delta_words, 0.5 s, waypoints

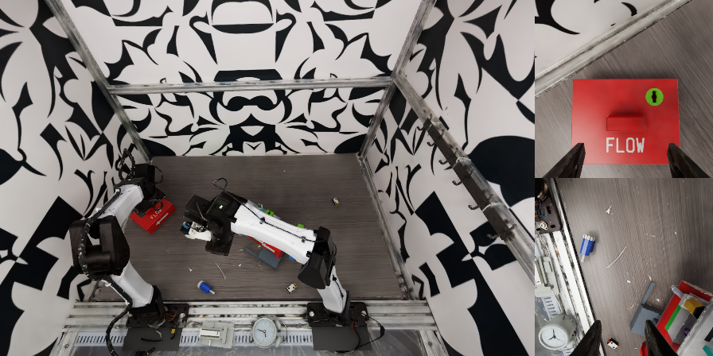R -161 703 292, -21 98 5, 18 -1 98, 36. L -508 812 516, -42 87 27, 54 0 84, 71. Camera 921, -2 78 62, 100 2 0

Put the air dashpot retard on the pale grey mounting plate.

R left 74 down 130 near 75 cw 20 tipleft 3 open 6 L right 0 open 1
